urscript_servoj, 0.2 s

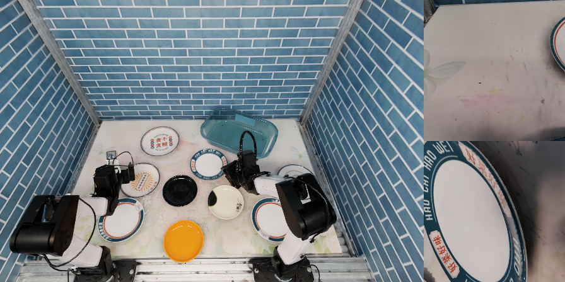R joints 19 97 43 9 -16 72, 374 -126 61, 55 48 -68, -48 -48 -73, 37. L joints 0 88 22 43 -13 2, 385 337 101, 90 21 -38, 18 -98 -13, 93. Camera -130 -62 893, 63 0 -77, -1 -100 0
servoj([0.3393, 1.6947, 0.7503, 0.1652, -0.2809, 1.2612]) # right
rq_move(152) # right
servoj([-0.0076, 1.5360, 0.3860, 0.7548, -0.2302, 0.0385]) # left
rq_move(0) # left

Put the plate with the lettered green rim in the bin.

servoj([0.3560, 1.7958, 0.7985, 0.1628, -0.2761, 1.2553]) # right
rq_move(155) # right
